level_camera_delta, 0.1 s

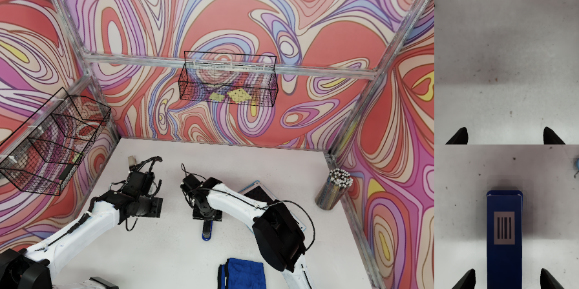R -18 808 400, 3 98 19, 100 -1 -9, 57. L -232 744 402, 4 89 46, 100 0 -9, 63. Camera 856, 1 71 70, 100 -2 0

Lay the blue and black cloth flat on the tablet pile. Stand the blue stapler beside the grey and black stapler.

R503460497500500500501 L500500500500500500499
